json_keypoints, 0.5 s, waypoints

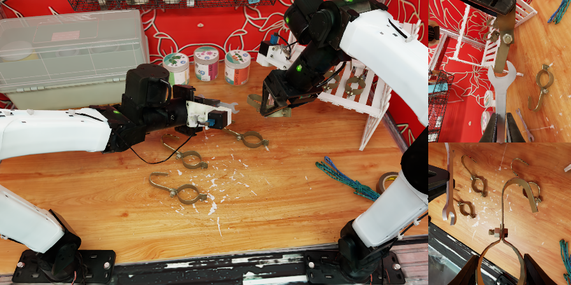R 255 -135 230, 11 37 -92, 50 -83 -27, 50. L 290 -8 207, 56 -76 -31, -49 -1 -87, 10. Camera -254 -4 708, 65 -1 -76, 0 -100 1
{"right": {"points": [242.3, -179.3, 341.1, 237.9, -106.1, 239.9, 272.7, -163.9, 220.8]}, "left": {"points": [222.6, 83.6, 244.5, 282.9, -8.3, 194.0, 297.8, -8.0, 220.5]}}

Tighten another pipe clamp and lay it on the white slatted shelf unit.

{"right": {"points": [254.3, -187.7, 318.4, 308.9, -155.0, 215.8, 314.6, -181.7, 214.0]}, "left": {"points": [211.8, 137.5, 241.3, 276.1, 70.9, 164.3, 291.2, 73.4, 177.2]}}
